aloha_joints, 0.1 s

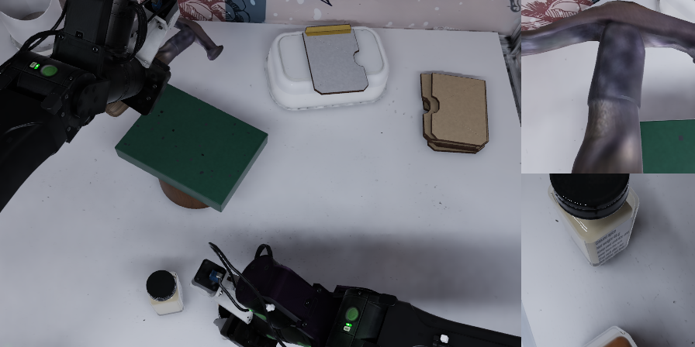R joints 66 78 43 -16 1 0, 144 19 103, 25 58 -77, 91 -40 -1, 44. L joints -20 98 93 -39 -3 15, 451 144 248, 68 -19 -71, -47 -86 -22, 31. Camera -12 4 833, 45 -3 -89, 1 -100 4
[-0.350, 1.713, 1.623, -0.685, -0.058, 0.254, 0.36, 1.151, 1.367, 0.759, -0.277, 0.025, -0.007, 0.51]

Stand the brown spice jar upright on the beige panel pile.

[-0.350, 1.713, 1.623, -0.685, -0.058, 0.254, 0.01, 1.155, 1.367, 0.749, -0.269, 0.038, -0.001, 0.00]
